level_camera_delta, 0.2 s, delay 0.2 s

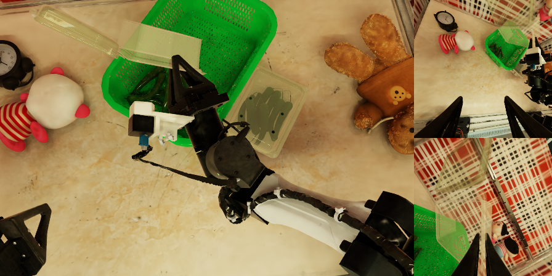R -49 499 266, -39 -21 90, 47 -88 0, 12. L -243 450 19, 11 76 65, 93 -31 20, 72. Camera 749, 0 96 28, 100 0 0

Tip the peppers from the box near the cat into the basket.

R502496498500500501496 L500500500500500500500
